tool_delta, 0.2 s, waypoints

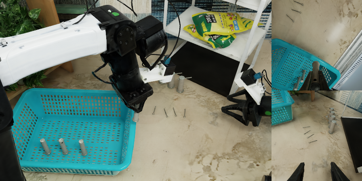R 264 612 530, -78 42 46, 51 1 86, 49. L -6 521 446, 17 98 3, 47 -5 -88, 13. Camera 713, -1 72 69, 100 2 0

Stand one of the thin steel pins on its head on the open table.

R500500500501499500501 L581512585525506419487
